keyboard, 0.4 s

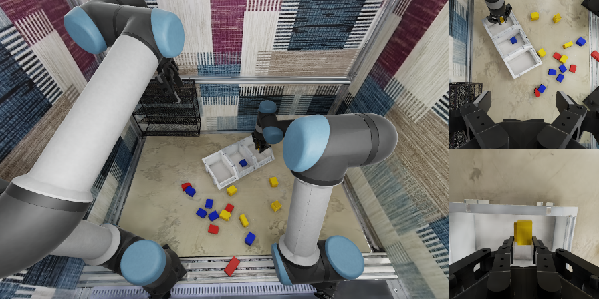R 185 813 669, 0 100 0, 55 0 -84, 22. L -155 364 542, 28 96 0, 2 0 -100, 85. Camera 884, -1 77 63, 100 1 0

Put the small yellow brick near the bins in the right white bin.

R> f27 z14
